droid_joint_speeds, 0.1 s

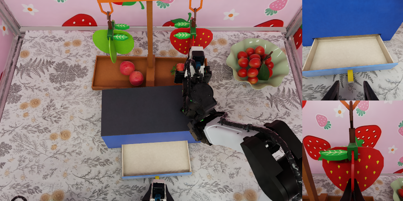R joints 32 107 50 64 33 -4, 465 -119 233, 99 -3 10, -3 -100 0, 3. L joints -100 116 66 -53 -61 -105, 94 -20 64, 88 -4 -48, -4 -100 1, 40. Camera 5 -6 867, 43 1 -90, 0 -100 -1

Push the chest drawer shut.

[0.00, 0.00, 0.00, 0.00, 0.00, 0.00, 1.00, 0.00, 0.00, 0.00, 0.00, 0.00, 0.00, 0.58]
